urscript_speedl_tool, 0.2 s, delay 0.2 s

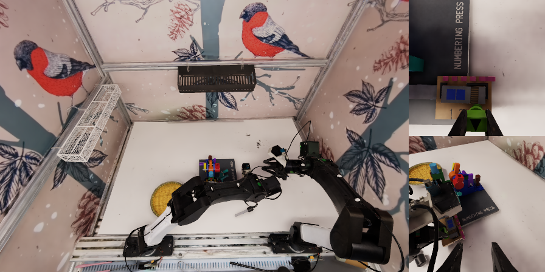R 265 702 405, -78 52 36, 42 1 91, 30. L 177 813 348, -1 86 51, 100 0 2, 20. Camera 883, -1 77 64, 100 1 0

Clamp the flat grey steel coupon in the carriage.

speedl(in_tool([0.000, 0.000, 0.000, 0.00, 0.00, 0.00]), a=5) # right
rq_move(170) # right
speedl(in_tool([-0.002, 0.000, 0.000, 0.01, 0.00, -0.02]), a=5) # left
rq_move(255) # left
